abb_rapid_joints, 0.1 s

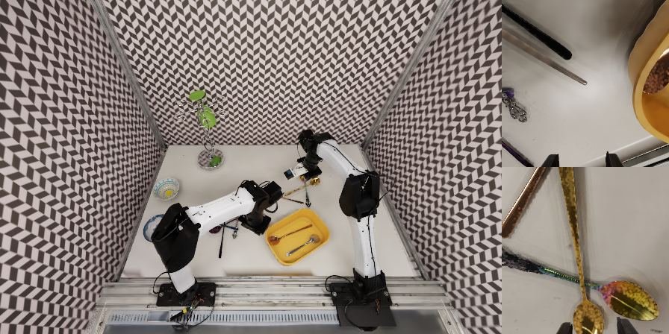R joints 17 133 124 -77 0 -97, 453 -170 93, 7 2 -100, 92 39 7, 29. L joints -51 99 78 -68 0 -19, 200 63 104, -1 0 -100, -51 -86 1, 28. Camera -120 73 871, 63 0 -78, 0 -100 -1
T_ROB_R: MoveAbsJ [16.7,132.6,124.5,-76.7,-0.1,-96.6], vmax, fine, tool0;
T_ROB_R: g_MoveTo 29.0;
T_ROB_L: MoveAbsJ [-50.8,99.4,77.5,-68.1,0.1,-19.4], vmax, fine, tool0;
T_ROB_L: g_MoveTo 28.2;

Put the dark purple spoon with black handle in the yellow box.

T_ROB_R: MoveAbsJ [17.1,135.5,127.1,-79.1,-0.1,-98.7], vmax, fine, tool0;
T_ROB_R: g_MoveTo 28.4;
T_ROB_L: MoveAbsJ [-38.1,89.4,65.4,-64.3,1.5,-23.1], vmax, fine, tool0;
T_ROB_L: g_MoveTo 28.9;
